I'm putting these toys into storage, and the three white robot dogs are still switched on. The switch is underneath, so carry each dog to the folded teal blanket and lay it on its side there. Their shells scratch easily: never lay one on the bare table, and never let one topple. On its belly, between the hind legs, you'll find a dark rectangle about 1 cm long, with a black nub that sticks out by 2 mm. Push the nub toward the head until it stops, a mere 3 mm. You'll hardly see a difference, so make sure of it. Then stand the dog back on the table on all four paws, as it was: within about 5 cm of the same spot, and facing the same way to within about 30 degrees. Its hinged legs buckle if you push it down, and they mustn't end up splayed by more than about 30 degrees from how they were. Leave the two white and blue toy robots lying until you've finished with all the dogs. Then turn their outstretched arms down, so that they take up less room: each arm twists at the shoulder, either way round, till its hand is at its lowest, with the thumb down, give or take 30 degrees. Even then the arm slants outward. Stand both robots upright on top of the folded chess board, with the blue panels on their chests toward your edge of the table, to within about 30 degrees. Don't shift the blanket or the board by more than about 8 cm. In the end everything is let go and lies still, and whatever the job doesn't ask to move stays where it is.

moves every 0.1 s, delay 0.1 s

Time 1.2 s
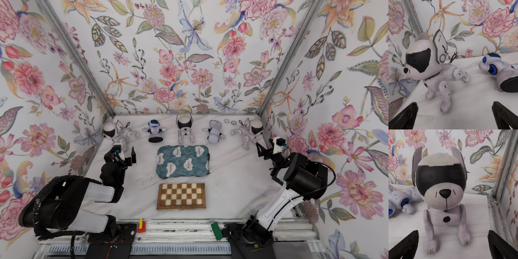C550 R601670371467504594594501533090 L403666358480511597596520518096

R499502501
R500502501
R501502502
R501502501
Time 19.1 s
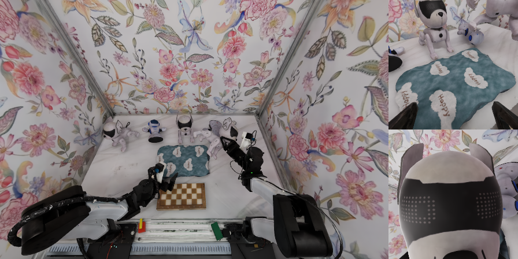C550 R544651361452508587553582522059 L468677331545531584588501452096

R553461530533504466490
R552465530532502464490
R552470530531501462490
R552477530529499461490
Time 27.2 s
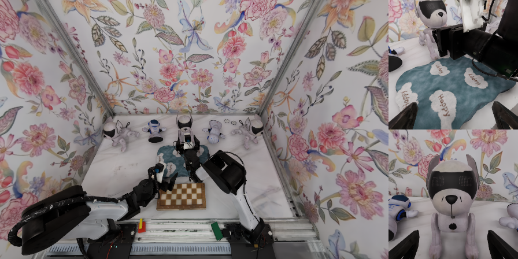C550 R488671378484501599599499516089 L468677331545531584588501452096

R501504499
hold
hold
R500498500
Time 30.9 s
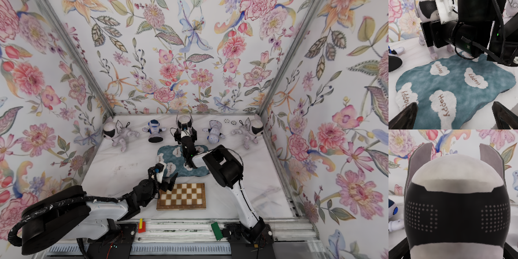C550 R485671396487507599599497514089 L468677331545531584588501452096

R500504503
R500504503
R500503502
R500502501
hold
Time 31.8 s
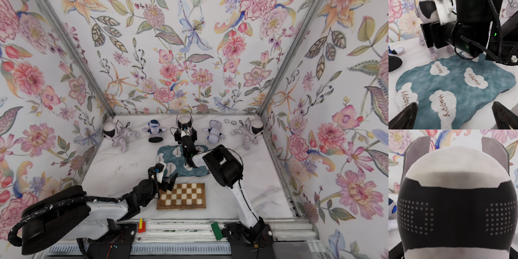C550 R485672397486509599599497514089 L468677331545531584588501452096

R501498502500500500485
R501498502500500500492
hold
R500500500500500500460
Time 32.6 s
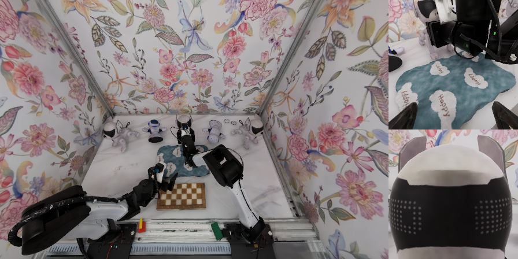C550 R485672397486509599599499514060 L468677331545531584588501452096

R500494500
R500489500
R499475499
R499461499500500501490
R499447498500499505490
R498434496500497509490
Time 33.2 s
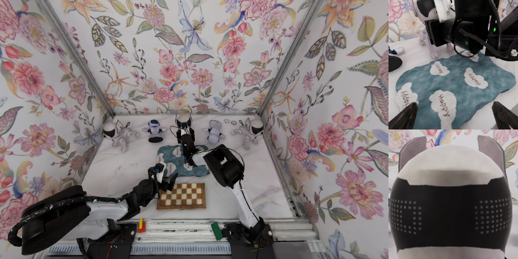C550 R485670397486514598599497515060 L468677331545531584588501452096

R498428490501494520490
R499422486502492531490
R503424480502491539490
R507432475501491543490
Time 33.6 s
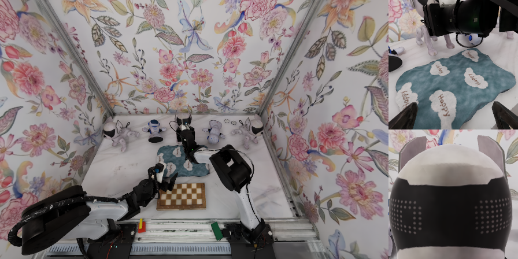C550 R484663394478521595597513520060 L468677331545531584588501452096

R509442472499491544490
R509449472498490544490
R507451471498490544490
R507449471498490544490
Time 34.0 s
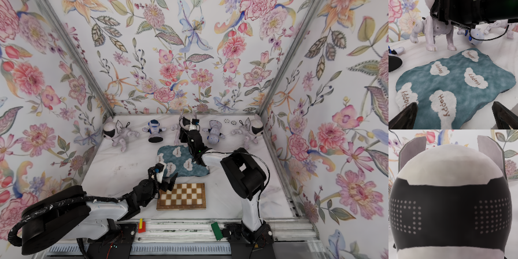C550 R490662386465525590586546520060 L468677331545531584588501452096

R506445471499490544490
R505442472500491545490
R505441472500491545490
R504443472499491544490
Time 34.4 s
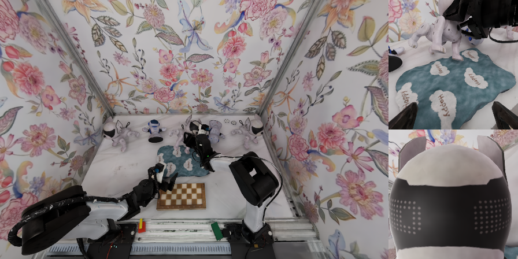C550 R494665378454528584569571513060 L468677331545531584588501452096

R505445471498491543490
R505447471497491542490
R505450470496491540490
R505453470496490539490
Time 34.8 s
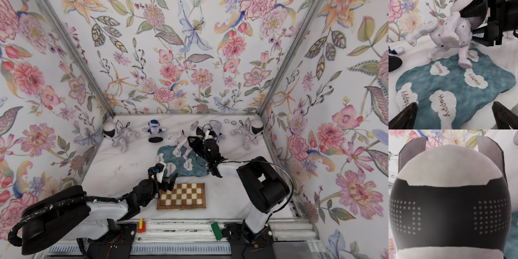C550 R498667369442527577539592497060 L468677331545531584588501452096

R506460470496490536490
R507466471497491532490
R506474477502493525490
R505478483508495519490
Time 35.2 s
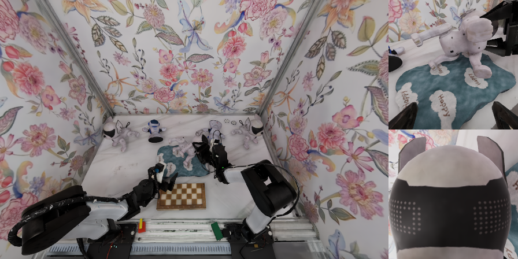C550 R503673360433527569517596478060 L468677331545531584588501452096

R501480492514496514490
R499487499516498509490
R498491501516499507490
R498491501516499506490
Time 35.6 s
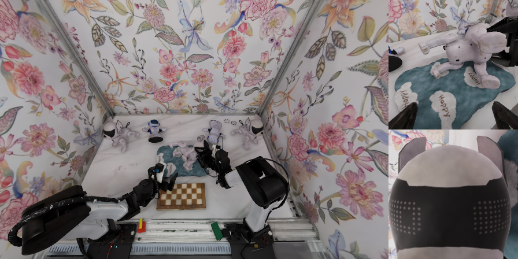C550 R503678358430521568510597480060 L468677331545531584588501452096

R499495500513499505490 L499499501
R500499499511500503490 L499499501500499500500
R501502498509500502490 L503500502500498500500
R502505497507501501490 L508501503500496499500
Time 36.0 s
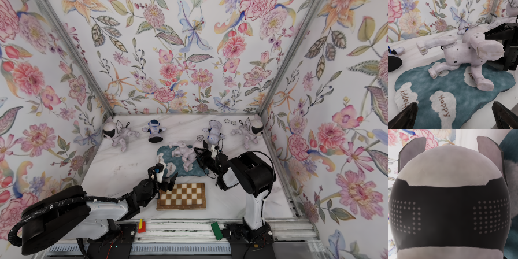C550 R502680359428513568505599487060 L468676332545531584588501453096

R502505497505501500490 L522506506500497500500
R503505497504501499490 L534510507
R503504497503501498490 L538510513
R503504497502501498490 L536509519501500498500
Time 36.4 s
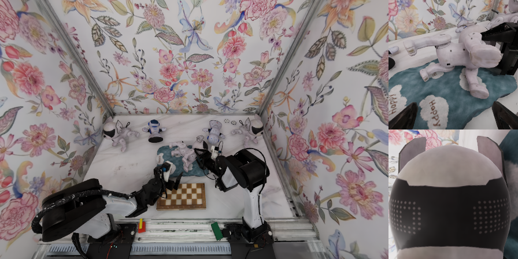C550 R502681359428509569503599490060 L478681334543533584589503454096

R503503497502501497515 L528507524
R503503497501501497515 L523506526
R503503497501501497513 L516505520
R502503497 L509504517501500499500
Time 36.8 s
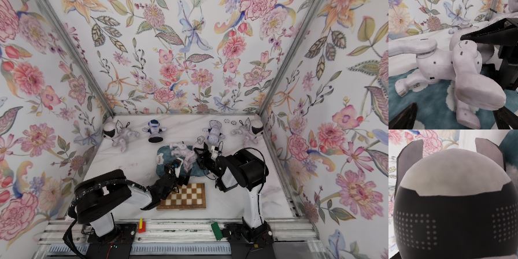C550 R502681359428509569504599490073 L487683342543532585589501455096

R502502497 L503503508
R502501498 L501502503
R502500498
hold
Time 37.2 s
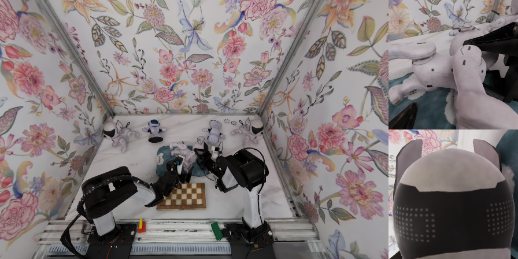C550 R503682358429511569506599491073 L488684344543531585589501455096

hold
R500498500
R500498500 L499502501
R500498501 L499502501
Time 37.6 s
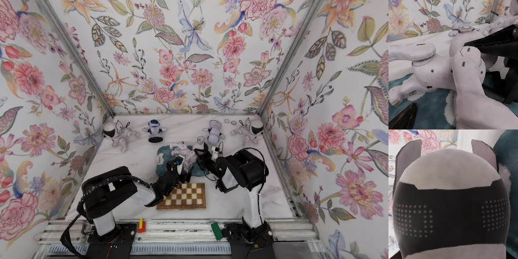C550 R503682358429511569506599491073 L488683344543530585589501454096

R500498501 L499502500
R500498500
R499498500
R499498500
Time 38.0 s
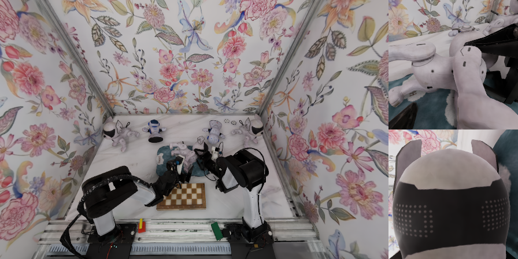C550 R503682358429511570506599491073 L488684344543531585589501454096

R500498501
R500498501
R500498501
R500498500
R500498501
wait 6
R500499499 L501504503500498500500
R501499497 L503507506
R501499497 L506508511500496500500
R501500497 L509503516501496498500
R500500498500500500488 L510496519502496496500
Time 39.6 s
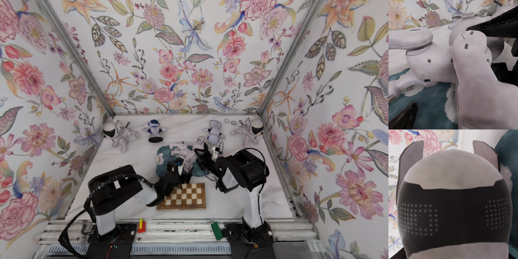C550 R503682358429511570506599491073 L488688345542534584589503455096

R500501498500500500488 L508495518502497497500
R500501498500500500460 L506493515501497497500
R501499499501500500460 L506491513501498497500
R501499499501500501460 L506492510
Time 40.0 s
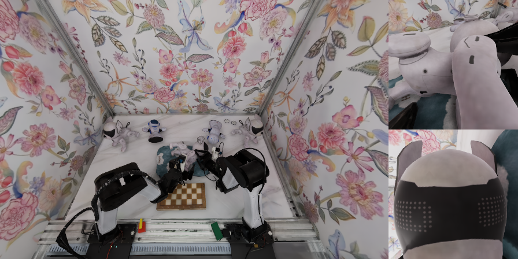C550 R504682358429511570506599490060 L490688349540532586590503457096

R500499499501500501460 L504495508
R500499499501499500460 L503497506
R499499499 L503498504
L504498503
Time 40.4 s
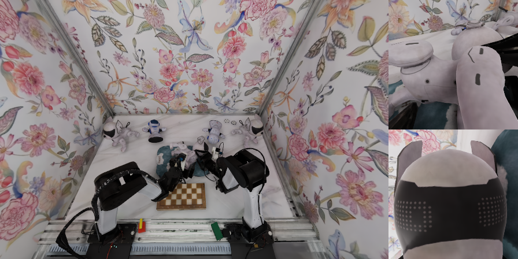C550 R504682357429511570506599490060 L490687351540531586590502457096

R498499499 L504497503
L504497503
L503498503
L502499501
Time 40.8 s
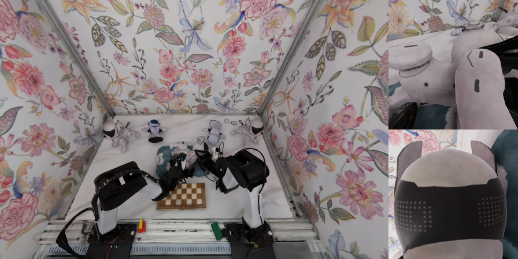C550 R504682357429511570506599490060 L491687351540531586591502458096

hold
hold
hold
hold
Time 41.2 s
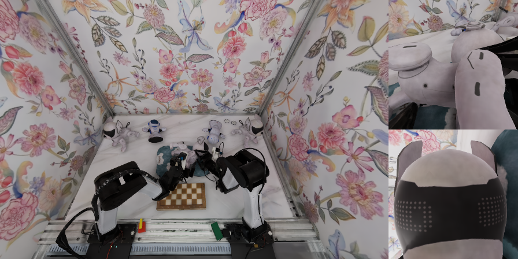C550 R504682357429511570506599490060 L491687352540532586591501458096

L500499500501500500488
L500499500501500500488
L500499501501500500493
L498499502
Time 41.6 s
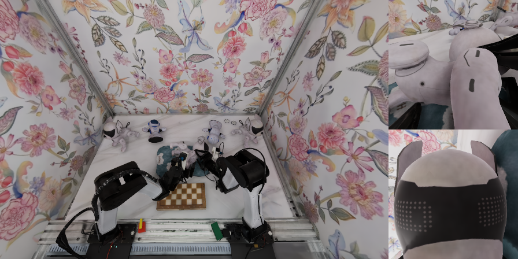C550 R504682358430511570506599490060 L492687351541532585590501457086

L498498502
L498498502
L498499502501499500486
L498499502501499500486
L497498502501498500490
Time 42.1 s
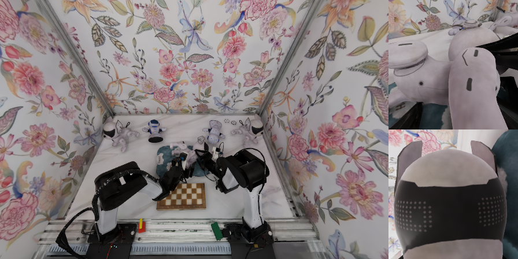C550 R504682358430511570506599491060 L492687351542532585590501456083

L497498502501498500490
L497498502501498500490
L497498502
L497498502
L497499502501498500515
L497499502500499500515
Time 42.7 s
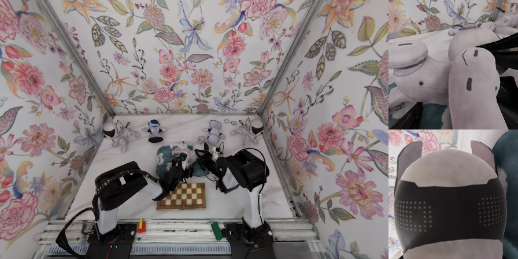C550 R504682358430511570506599491060 L492687351541531586590501456085

L498499501500499500511
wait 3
L499499495
L498497491
L493494482
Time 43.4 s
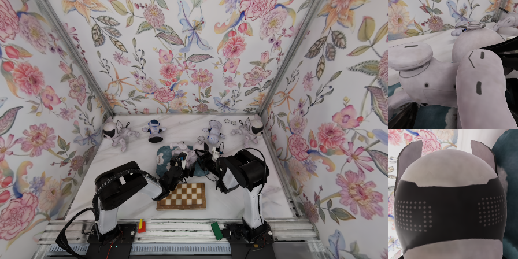C550 R504682358429511570506599491060 L491687352540531586591502458096

L489492473
R502499502 L490490473
R502498502 L496489476
R502498502 L504493481500504498500
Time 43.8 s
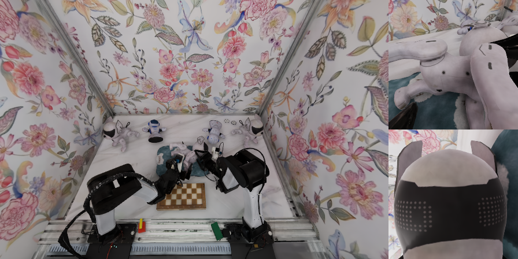C550 R504682357428511569506599491060 L485685348536531588592503461096

R502498502 L505497486499504499500
R502499502 L506499489499504499500
R502498501 L507498489498504499500
R502498502 L508499489498505499500
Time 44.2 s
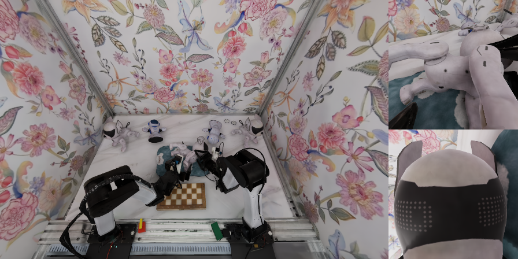C550 R504682357428511569506599491060 L484684346535530589593503462096

R502498501 L508499489498505499500
R501499501 L507500490498505499500
L505502493498504500500
L503503496498503501500
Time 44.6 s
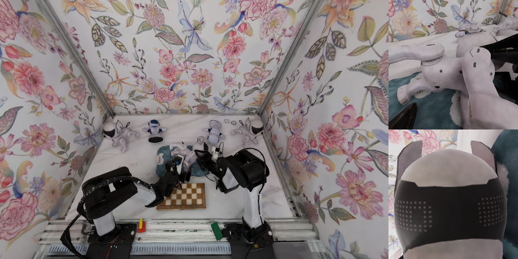C550 R504682357428511569506599491060 L486683344538530588592502460096

L502503498
L501502499
hold
hold
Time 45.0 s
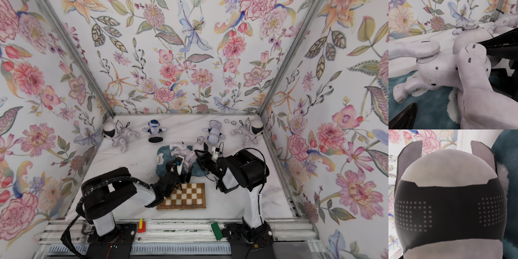C550 R504682357428511569506599491060 L487684344539532586591502458096

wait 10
L493496493501498499500
L487493485501496498500
L480488470500498498500
L476482460500501498500
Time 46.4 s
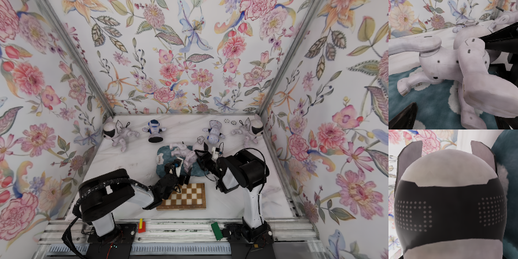C550 R504682357429511569506599491060 L484683338539532586591502458096

R500494500 L464482465497505498494
R500488500 L455487475495508499494
R500475500 L445494493492506500500
R500462500 L441500504491504501500
